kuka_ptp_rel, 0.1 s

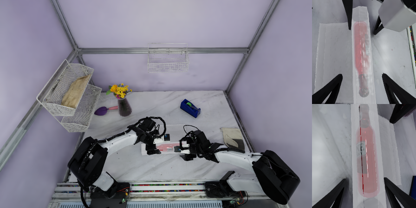R joints 35 74 24 -2 -14 -58, 218 -97 41, 35 54 -77, 91 1 42, 84. L joints -38 89 51 -29 23 49, 222 43 81, 5 -55 -84, -100 1 -6, 88. Camera -128 65 882, 64 -1 -77, -1 -100 0

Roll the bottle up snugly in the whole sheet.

R: PTP_REL {A1 0.04, A2 0.78, A3 -0.10, A4 -0.05, A5 0.02, A6 0.04}
R: GRIP(62.0)
L: PTP_REL {A1 -0.93, A2 -3.73, A3 -4.26, A4 3.88, A5 -2.84, A6 0.45}
L: GRIP(88.0)
